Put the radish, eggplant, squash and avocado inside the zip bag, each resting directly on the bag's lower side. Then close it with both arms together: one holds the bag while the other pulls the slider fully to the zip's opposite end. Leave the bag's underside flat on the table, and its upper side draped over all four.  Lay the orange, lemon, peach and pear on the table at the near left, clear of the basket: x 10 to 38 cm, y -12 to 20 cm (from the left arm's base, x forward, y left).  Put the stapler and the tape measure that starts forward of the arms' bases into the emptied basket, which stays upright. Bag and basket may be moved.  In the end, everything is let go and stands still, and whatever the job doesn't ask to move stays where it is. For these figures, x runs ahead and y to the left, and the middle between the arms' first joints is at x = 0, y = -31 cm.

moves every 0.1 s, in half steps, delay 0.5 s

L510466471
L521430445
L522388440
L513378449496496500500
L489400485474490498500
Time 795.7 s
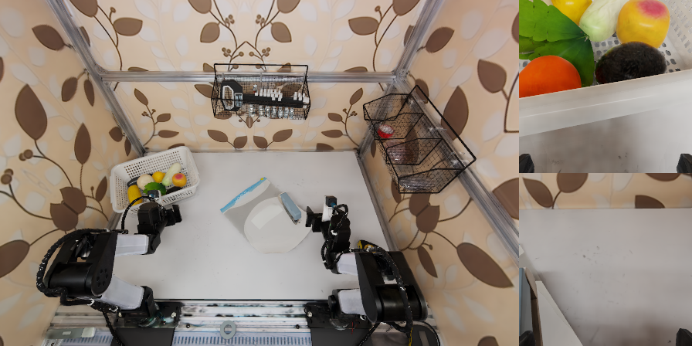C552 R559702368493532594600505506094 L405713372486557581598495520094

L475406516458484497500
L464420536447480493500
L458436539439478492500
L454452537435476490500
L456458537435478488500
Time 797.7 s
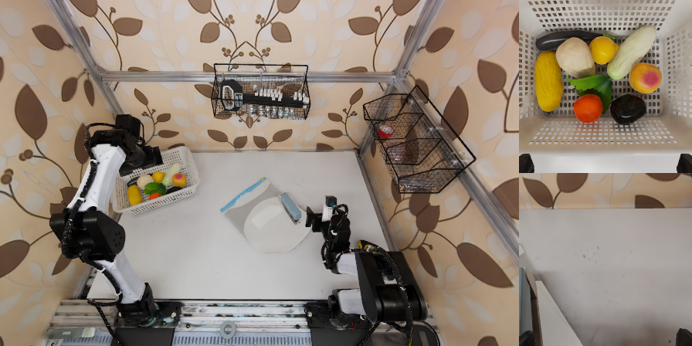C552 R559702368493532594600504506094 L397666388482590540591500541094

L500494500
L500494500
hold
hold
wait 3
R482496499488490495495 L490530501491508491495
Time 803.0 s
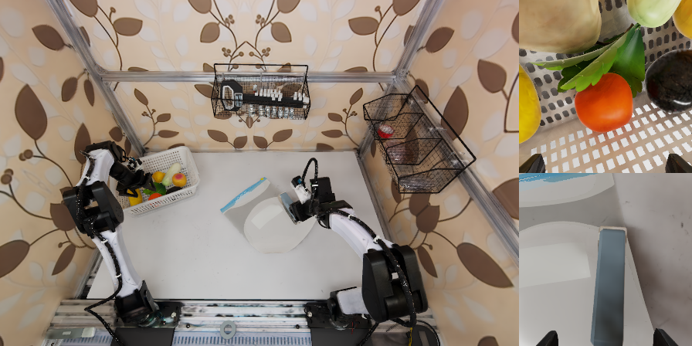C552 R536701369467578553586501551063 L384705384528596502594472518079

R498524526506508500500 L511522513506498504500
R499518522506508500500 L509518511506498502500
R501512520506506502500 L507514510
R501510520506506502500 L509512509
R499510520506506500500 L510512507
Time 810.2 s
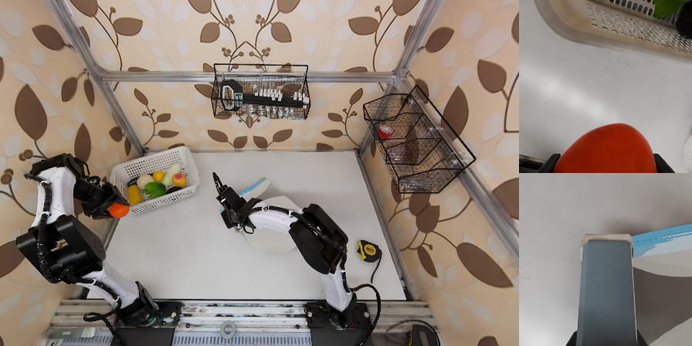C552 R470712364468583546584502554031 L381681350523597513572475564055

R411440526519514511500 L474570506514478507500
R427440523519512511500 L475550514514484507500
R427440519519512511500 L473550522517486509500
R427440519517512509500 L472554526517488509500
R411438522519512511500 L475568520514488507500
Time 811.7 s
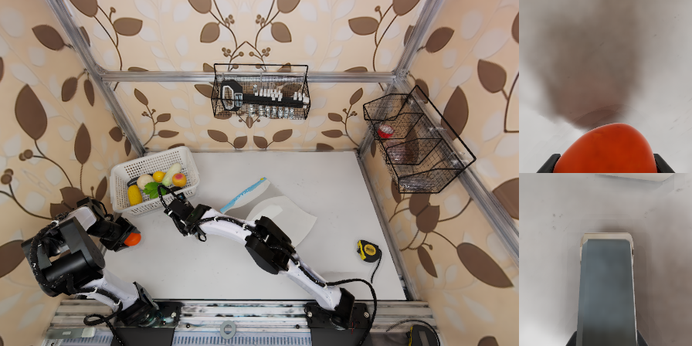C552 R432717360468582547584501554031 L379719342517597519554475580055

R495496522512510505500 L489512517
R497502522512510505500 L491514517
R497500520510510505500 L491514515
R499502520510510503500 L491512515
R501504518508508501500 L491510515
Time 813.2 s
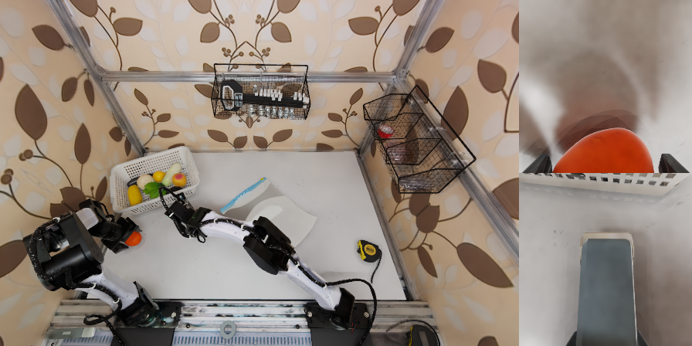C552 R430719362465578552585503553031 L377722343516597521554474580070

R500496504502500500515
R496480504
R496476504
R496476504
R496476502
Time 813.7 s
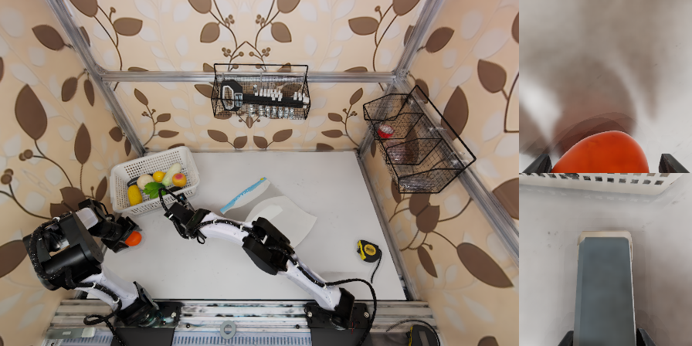C552 R431722363468578554586500550053 L377722344516596522555473579070

R496478502
R496478502
R496478502
R496478502
R496478502
R496480502
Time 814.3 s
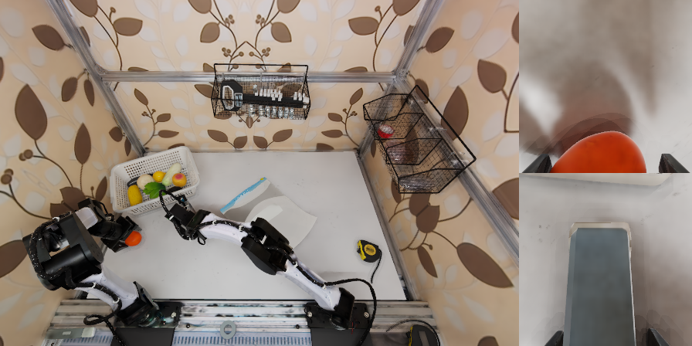C552 R431722363469578554587500550054 L377722344516596522555473579070

R496482502
R496490502
hold
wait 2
R498456500 L500452500
R500410498 L500406498
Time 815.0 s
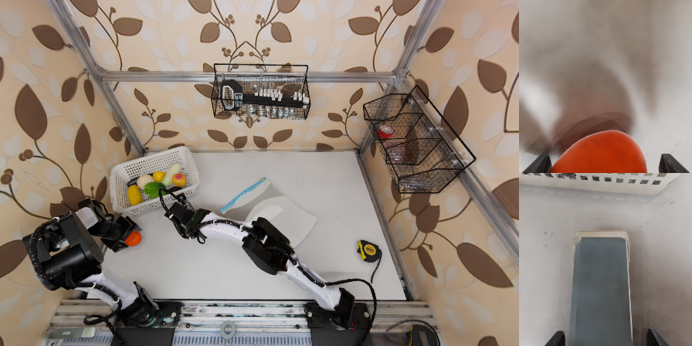C552 R431719363467577555586500550054 L377722344516596522555473579070

R519404511 L502382508502500504520
R543422519496496496500 L511380509502502504520
R564454528493496490500 L522400505498502500511
R555492521491496489500 L524438497494502496500
R559522520489492485500 L526442502494502498500
R563540518487488485500 L527436512494502502500
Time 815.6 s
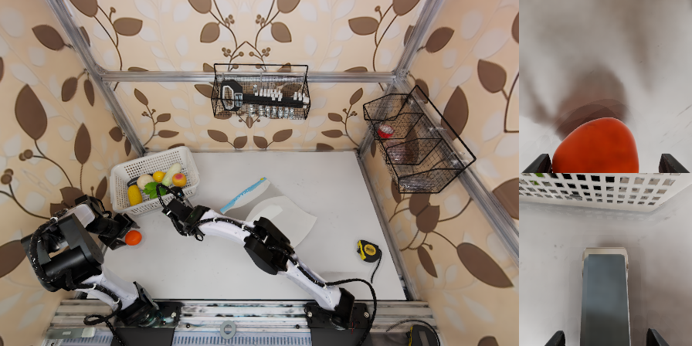C552 R429712364466576556586502551054 L376715346516596522555473579075

R572536524487486485500 L526420528496504506500
R554520523492490493500 L517438521496502506500
R550504529496490496500 L519454523494500504500
R548504529496488498500 L524466529490500503500
R556508533494486496500 L529458546492502504500
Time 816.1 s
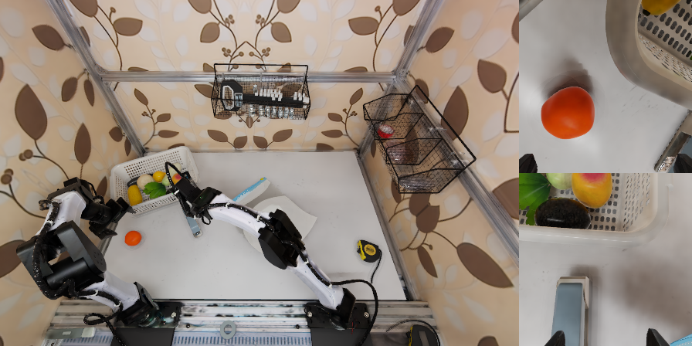C552 R438699372465575556586502551054 L378698350515596523558472577090

R542510525494488498500 L520464535496500506500
R546514529494488496495 L520478537496498506500
R548516527494486496495 L525490545494498506500
R556520531494484496492 L530490566495500508500
R544516523494488496492 L523494555497500508500
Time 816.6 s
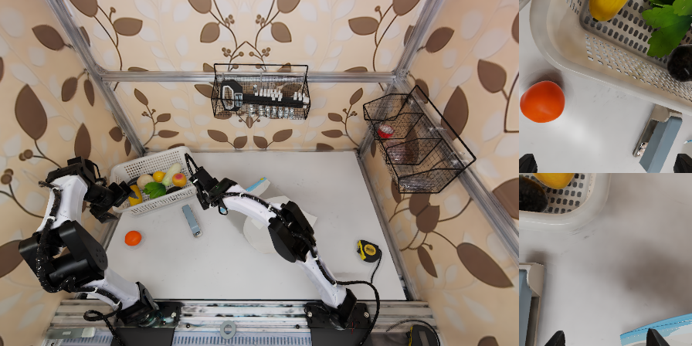C552 R452701379468580551584500554054 L383685358514596524563473573090

R546516527494488496492 L521502551497500508500
R546518527494486496492 L519510553497498508500
R554520531492484497492 L524514571499500510500
R543520521492488497492 L519514555499500508500
R548522523492488497495 L519518553500500508500
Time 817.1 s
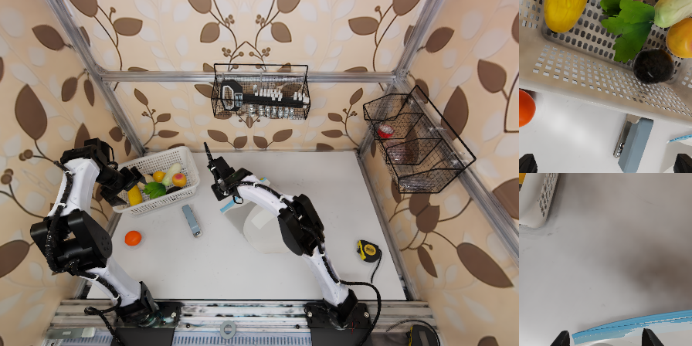C552 R464701389467582548582500557046 L390680370512597523567475570090

R547526521492486495500 L518522557501500510500
R554528527490484495500 L521530573503500512500
R541528519490486497500 L516526559503500510500
R546534525490488495500 L518532557503500510500
R546548523486486493500 L514532561505500510500
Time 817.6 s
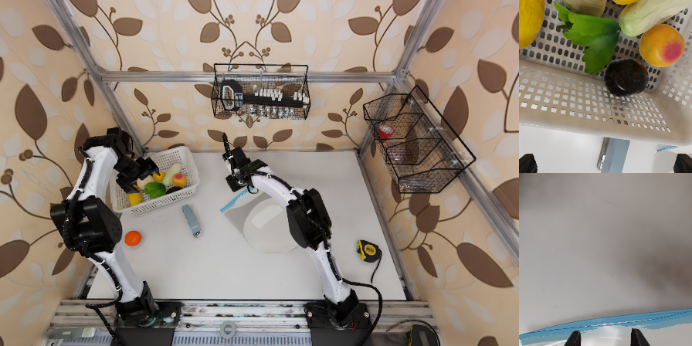C552 R476701398467582546581499559032 L396682382511597521570477568090

R548558523484484493500 L516536571507502512500
R541568517482486493500 L514534559505500510500
R539578510479488491500 L513530551505500510500
R528578502480488493500 L507522546505500510500
R520572501480488493500 L503518544507500510500
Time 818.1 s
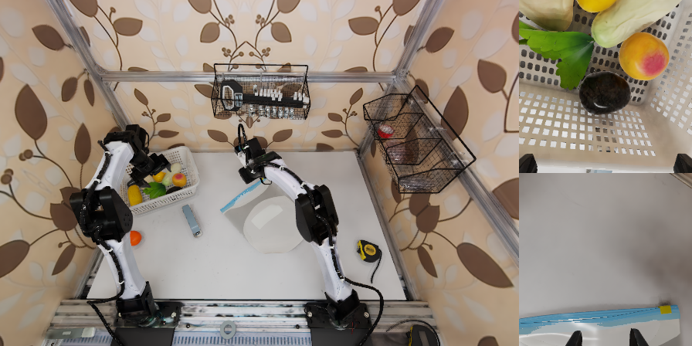C552 R487698406466582546578497562031 L402688392509598520573480566090

R518568499482488495500 L504518538504500508500
R516566497482490495500 L504518530504498508500
R514568493482492495500 L502514528504498508500
R509566491482492497500 L501512524502498508500
R507566492482492497500 L500510526504498506500
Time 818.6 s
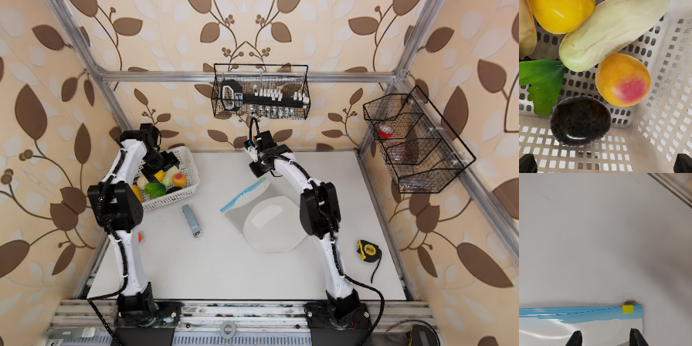C552 R496699413466583544576496565031 L405695402506598520575482563090

R507566492480494497500 L499510522502498506500
R508566494482494497500 L501512516500498506500
R503566490482494497500 L501508514500498506500
R501568484482494497500 L500508508500498506500
R495566482482496499500 L496504502500498506500
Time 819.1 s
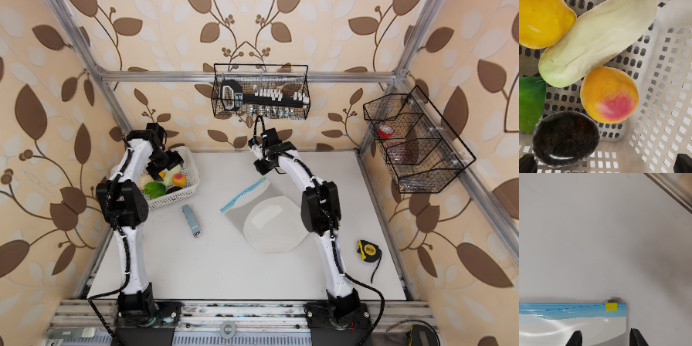C552 R500700416466584543574496567031 L407698407505598521576482562090

R493564482482496499500 L494504502500496506500
R493564482482496499500 L494504502500496506500
R495564484482496499500 L494504502500496506500
R495558484484496499500 L496504502
R497536488490498499500 L498504502
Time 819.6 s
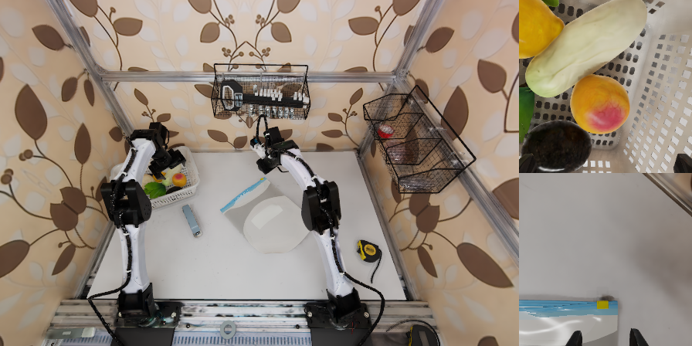C552 R503700418466584542573495568031 L408699409505598522577482561090

R498510494 L498504502
R498496498
R498496500
R500496500
R500496500
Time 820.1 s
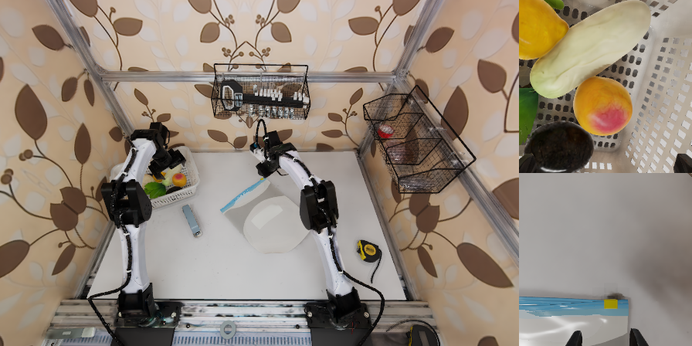C552 R502708416466587535572500569031 L408700409503598522576484562090

R500496500
R500496500
R500496500
R500496500
R500496500
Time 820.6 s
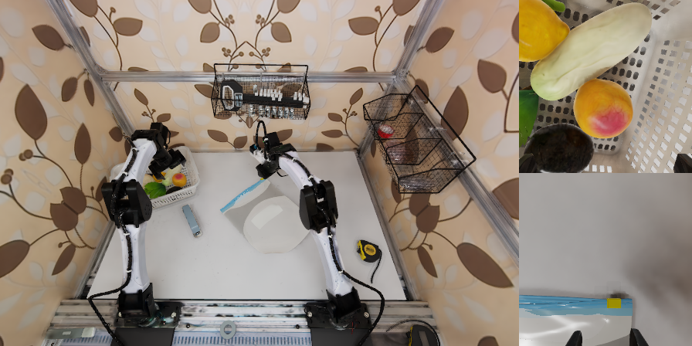C552 R502709415466588534572501569031 L408700410502598522576485563090

R500496500
R504526506 L504522502500508508495
R509554509500498500500 L508544503501516518495
R509554511 L508542503503516520492
R501554524 L509530515510520525492
R494556530 L504516528516520525493
R490562527 L498506528518518525500
R489552523 L494500528515514519500
R489530521 L492498527513510513500
R489512523506500504500 L491496523510508507500
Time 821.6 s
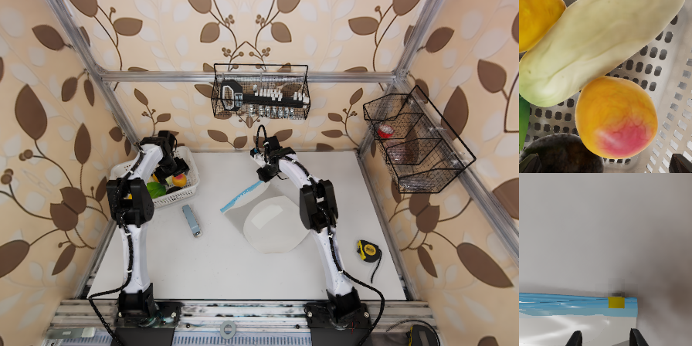C552 R503714415467588533571501570031 L409711407497599516580493560081

R489508521506500504500 L493502516508506505500
R491512517 L495506512504504506500
R491516515 L493506510504504504500
R491518515 L493508512504504504500
R491520513 L495514512
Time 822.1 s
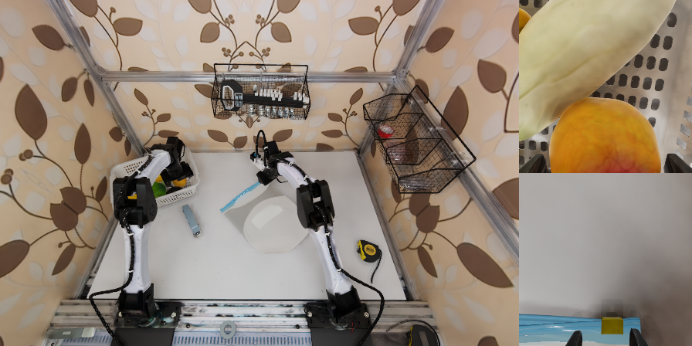C552 R502722417467588533571501570031 L410718411488597522585498553077

R491518513 L495516510
R493516510 L495518508
R493514510 L494516506
R495512510 L496512504
R495512510 L498510504
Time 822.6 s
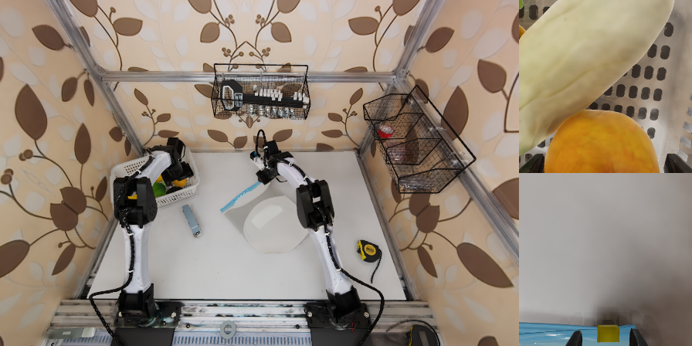C552 R502722418466588534571500570031 L409719412488596524585498552077

R495512510 L498508504
R494512506500500500495 L498508504500502502495
R496508504500500500495 L498508502500502502495
R498502502500500500492 L498502502500502502492
R500498500500500500492 L496498500500502502492
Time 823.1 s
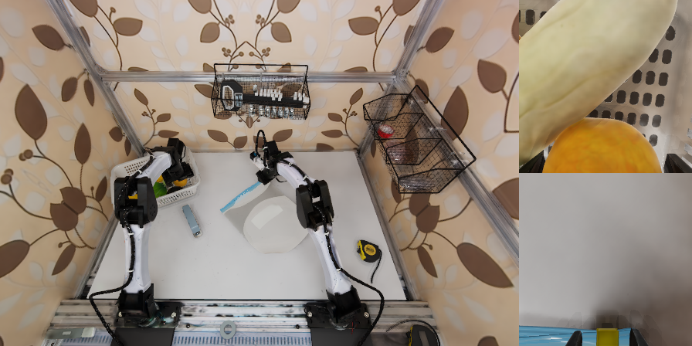C552 R502723419466588534571500570031 L409720412487596524586498552077

R500498500500500500492 L498496500500500502492
R500498500500500500492 L500496500500500500492
R500498500500500500492 L500498500500500500492
R500498500500500500494 L498498500500500500492
R500500500500500500494 L500498500500500500492
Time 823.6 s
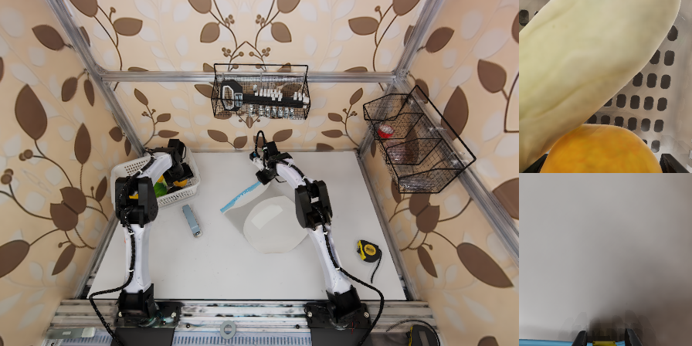C552 R501725420466588534571500570022 L409721413487596524586499551068

R500500500500500500495 L500498500500500500495
R500500498500500500495 L500498500500500500495
R500500498500500500506 L500496500500500500506
hold
hold
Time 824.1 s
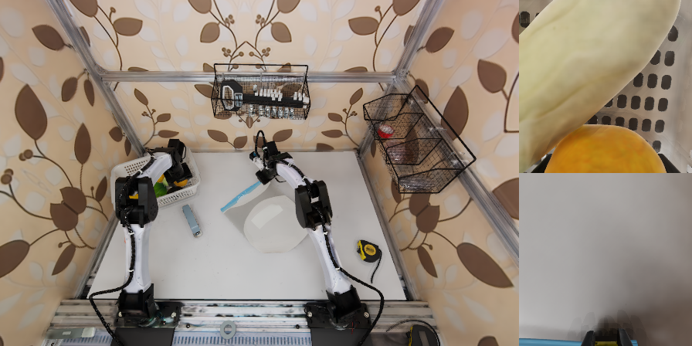C552 R501724420466588534571500570014 L409721413487596524586499550060

hold
R502478498502500502500 L500474500
R502456498504500504500 L498450498
R491452487502496504500 L494424498
R480446475502492504500 L490408495
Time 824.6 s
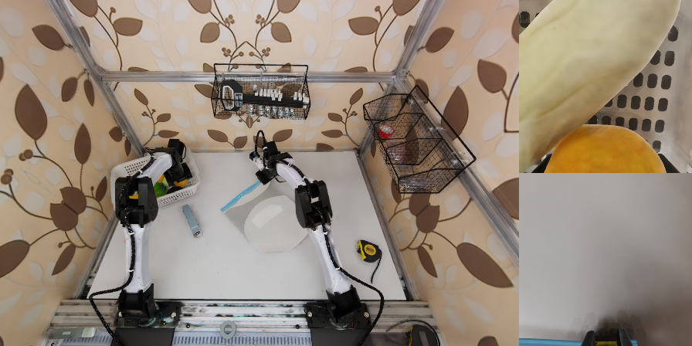C552 R501724420466588534571500570014 L409721413487596524586499550060

R476444469504490504500 L489408489
R472446462502488502500 L486406473498494498500
R463448460504486502500 L481404459498488498500
R462454462504484500500 L481398453500484498500
R465460458504486500500 L485390445504476498500
R469460460504486500500 L484382439508470500500
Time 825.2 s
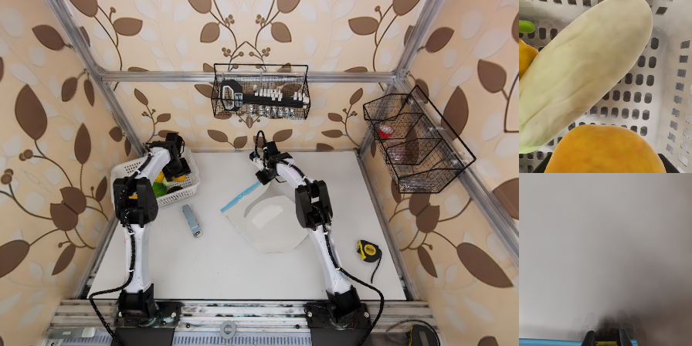C552 R501724419465588533571501571014 L409713414487596525587499550060

R471460458504486502500 L486386431508464500500
R470456464506486504500 L485400419504460500500
R468454464506486504500 L485418413502458498500
R468456462508484503500 L484428411500458498500
R467456460508484503500 L486436407500458498500
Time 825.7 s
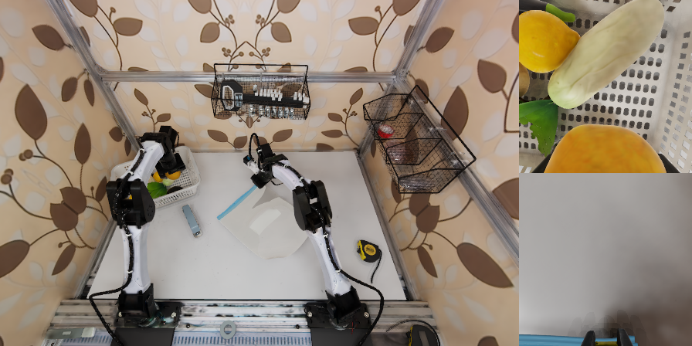C552 R495723411464589529565502576014 L407701407486597520584501555060

R469458458506484504500 L484440403502456500500
R468458462508486505500 L484446399502456500500
R470458462508486505500 L484460399502456500500
R471460460506484506500 L482476399502456500500
R471460460506484506500 L482488399502458500500
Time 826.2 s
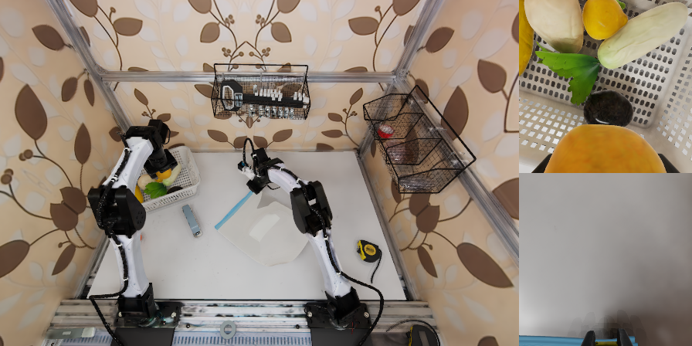C552 R490723404463589525559502580014 L405685395482596519571500570060

R471462460506484506500 L482510407502456500500
R473468456506484504500 L483526417506454502500
R473470460506486504500 L484534435508456501500
R480482473506490504500 L485546449508456501500
R487490485506494506500 L486554461510456501500
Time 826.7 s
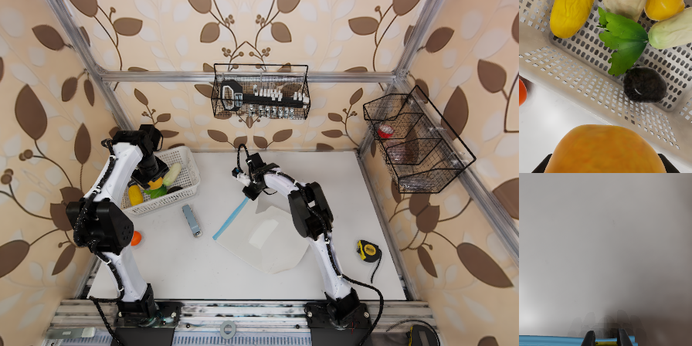C552 R485722395460589522552502585014 L403679374478597512552502586060

R492500495506496506500 L488564463510456501500
R494492496506496504500 L488570467510458501500
R496488496504496504500 L488570471512458503500
R500488492 L488570475512460503500
R500488492 L489572481512464503500
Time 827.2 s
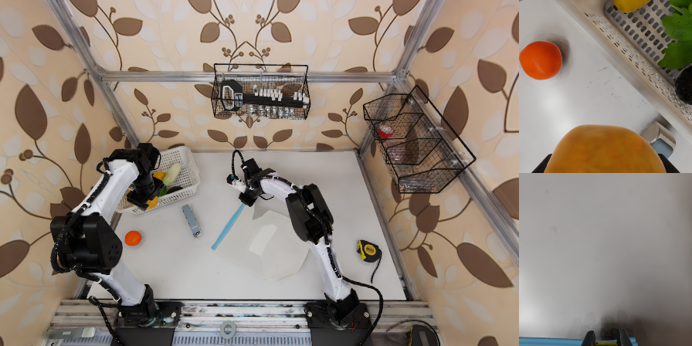C552 R482724388459589519546502589014 L401687361475597505533504594060

R501488492 L491568487512470501500
R501488490 L492562493510476501500
R501488492 L492540499508482501500
R502488494500498500517 L494538500506488502500
R500488498502500500517 L494538496502490502500
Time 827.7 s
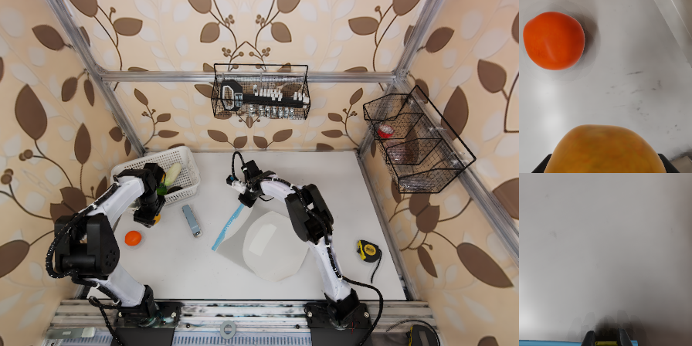C552 R481725389457588521545501589014 L400703353474597499512504599060

R500490498500500500511 L493544490500492502500
R500490498 L493540488498492502500
R498494498 L493532490498494502500
L495522490498494502500
R498498502 L495522488498494502500
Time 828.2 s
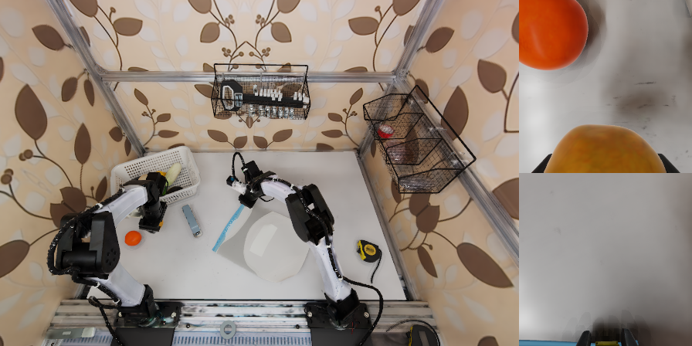C552 R481724388456588521545501590024 L399713353474597502503499600060

R498496502 L495524484496494500500
R498496504 L495526482496494500500
R498496504 L495522482496494500500
R498496504 L495518482496494500500
R498496504 L495516484496494500500
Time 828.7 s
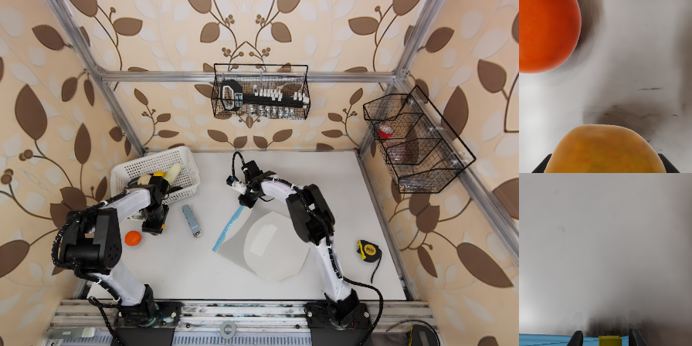C552 R481724387457588520544501590030 L399718354474596503502498600060

R498496504 L495516482494494500500
R498496504 L497514480494494500500
R498496504 L497512480494496500500
L497510480496496500500
L497510480494494500516
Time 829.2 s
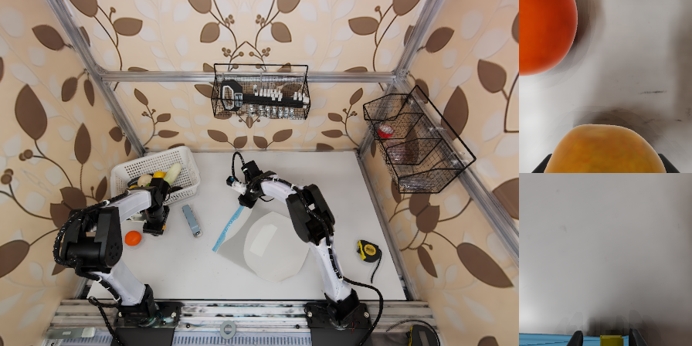C552 R481724387457588520544501590030 L399720354474596503502497600060

L497510480494494500516
L495506484496496500510
L497506484
L497504490
hold
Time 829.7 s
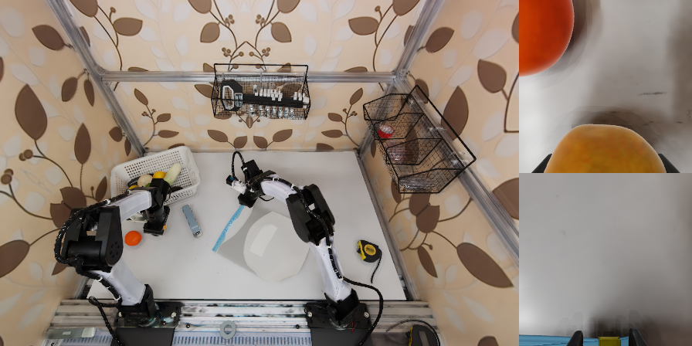C552 R481723388456588521544501590030 L399721354474596503502497600063

hold
hold
hold
hold
R502478500 L500452500
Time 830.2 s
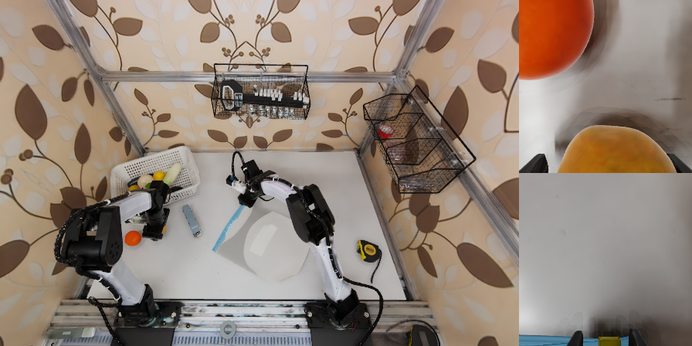C552 R481723388456588521544501590030 L399723352474596501500499600075

R504454498 L500404500
R527422488498500494540 L500360504502506500519
R551396477495500488540 L500338504504510498519
R574410465493500482540 L502358494498520494510
R590440460491500477524 L503384484490528493500
R604476457486502471515 L507402482487534491500
R586508465484502473500 L511432485489528491500
R588526458482500473500 L516442505495530488500
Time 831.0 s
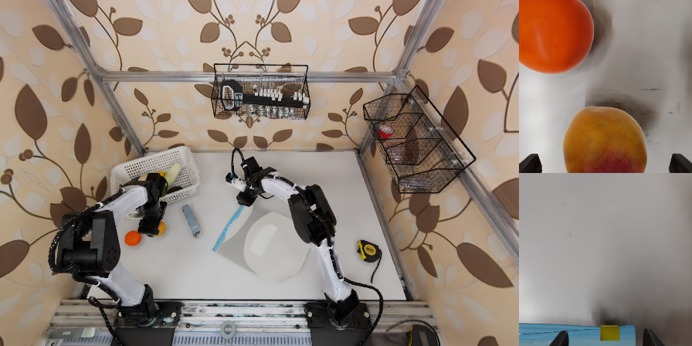C552 R481716387457588520544501590059 L398710353473596502500498600088

R593530454482500471500 L518448525497534488500
R605528449482500469500 L519442547501538486500
R586520463486500475500 L519460543501532488500
R586516461488500475500 L521478551501532488500
R591520456486498473500 L524486561501534490500
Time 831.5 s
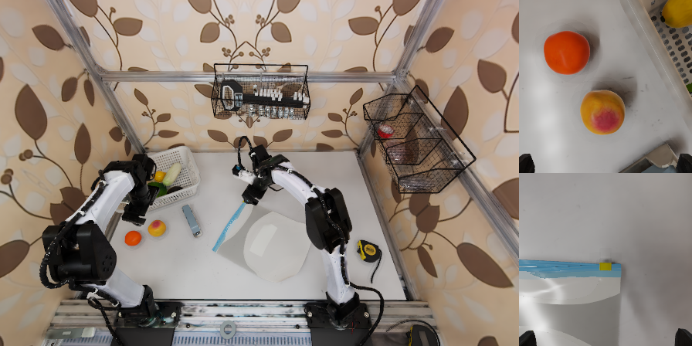C552 R494701382465592518544500590092 L397689353475597502514502599093

R605524447484498469500 L525482585505538490500
R588522458484498475500 L524486571507532490500
R588520458484498475500 L527488572509532489500
R591520454484498473500 L529492578509534489500
R605522445482498469500 L530492596511536489500
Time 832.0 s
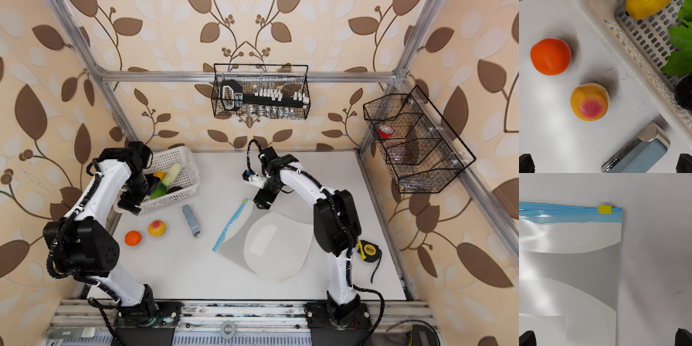C552 R506702376475596513544500590092 L399682360479598505528501596093

R587520452484498473500 L527496578509530489500
R587518452482498473500 L529502572507532490500
R591520448482498473500 L531506572505536488500
R605522441478498469500 L531510586505540488500
R589518450480498473500 L528508568505534490500
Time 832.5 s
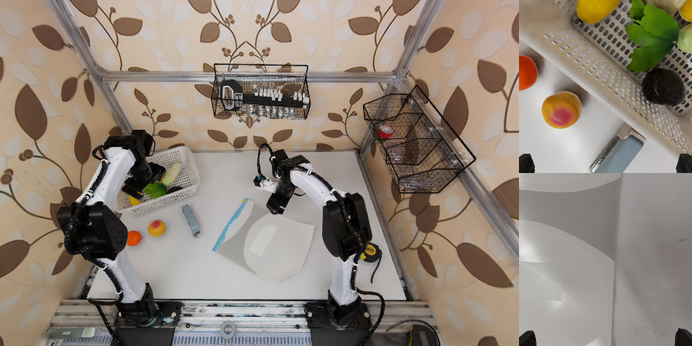C552 R520702371486599508544499590093 L400680374483598510543498590093

R587516450480498473500 L527522548499534488500
R591518444480496473500 L524532533493534488500
R604518435478498469500 L524542539491536487500
R587516444480498475500 L524536533495530488500
R587514446478496473500 L523542521491530489500
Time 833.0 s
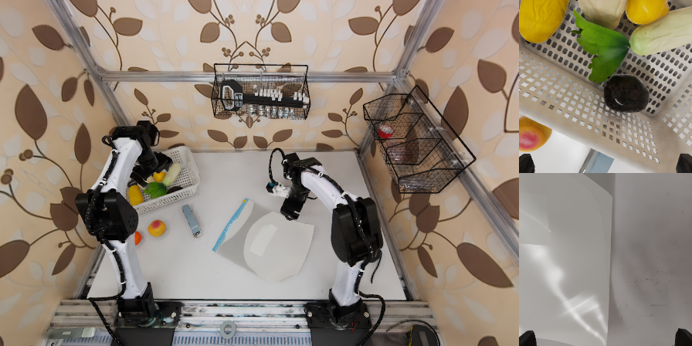C552 R534702365498600503545498589093 L402683388488598513557496582093

R589516444476496473500 L519546511489530489500
R602516436474496470500 L517556511487532487500
R584514441476496473500 L515548511491526489500
R584512441476496473500 L513524513497518490500
R588512438476494473500 L511500513503512492500
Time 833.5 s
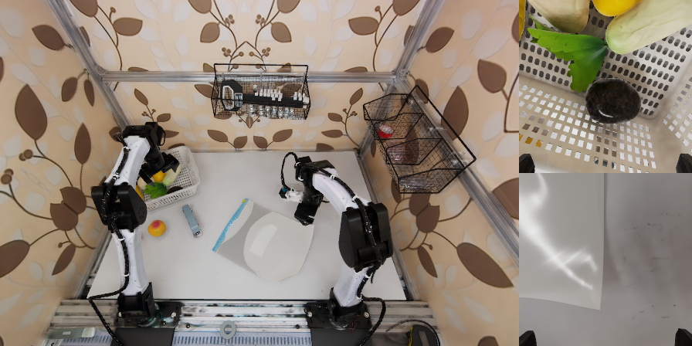C552 R548701360509600500545496589093 L404692394494600507569499572093

R602512432474496470500 L511492515507508492500
R584510439474496474500 L511494513505506492500
R582508441474494474500 L511496513505504492500
R586510438472494474500 L511496513506504494500
R596512432472496472500 L509498511506504494500
